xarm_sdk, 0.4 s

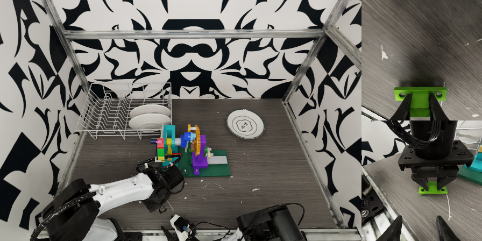R 53 105 60, 66 71 -24, 71 -70 -9, 45. L 144 157 33, 11 8 -99, 68 -74 2, 22. Camera -125 73 887, 63 -2 -78, -1 -100 1
right.set_servo_cartesian([53.3, 104.8, 59.9, -158.7, -75.2, 24.9])
right.set_gripper_position(424)
left.set_servo_cartesian([144.4, 157.5, 32.7, 179.1, -7.6, 42.6])
left.set_gripper_position(204)

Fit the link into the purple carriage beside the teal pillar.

right.set_servo_cartesian([65.1, 93.1, 49.8, -177.0, -74.9, 39.4])
right.set_gripper_position(435)
left.set_servo_cartesian([145.2, 160.8, 30.5, 179.6, -9.1, 42.0])
left.set_gripper_position(75)
